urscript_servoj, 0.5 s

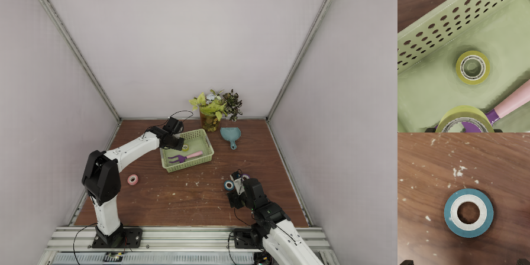R joints 20 33 17 -35 -2 -1, 187 -231 57, 56 25 -79, 38 -92 -1, 75. L joints -32 114 93 -42 -7 -14, 430 69 120, 45 -13 -88, -28 -96 0, 42. Camera -53 -64 794, 65 2 -76, 0 -100 -2
servoj([0.3514, 0.5814, 0.2893, -0.6172, -0.0358, -0.0246]) # right
rq_move(57) # right
servoj([-0.5591, 1.9892, 1.6318, -0.7368, -0.1241, -0.2474]) # left
rq_move(145) # left

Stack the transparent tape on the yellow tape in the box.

servoj([0.3405, 0.5847, 0.2858, -0.5735, -0.0212, -0.0167]) # right
rq_move(54) # right
servoj([-0.5758, 2.1166, 1.8201, -0.7947, -0.1571, -0.2904]) # left
rq_move(181) # left
